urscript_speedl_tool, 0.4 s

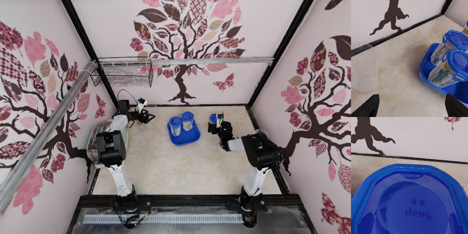R 267 816 611, -10 35 93, 99 0 11, 91. L -194 735 631, 71 48 51, 67 -24 -71, 83. Camera 910, -2 77 63, 100 2 0

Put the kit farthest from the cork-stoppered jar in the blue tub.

speedl(in_tool([-0.002, -0.001, -0.001, 0.00, 0.00, 0.00]), a=5) # right
rq_move(11) # right
speedl(in_tool([0.000, 0.000, 0.000, 0.00, 0.00, 0.00]), a=5) # left
rq_move(33) # left
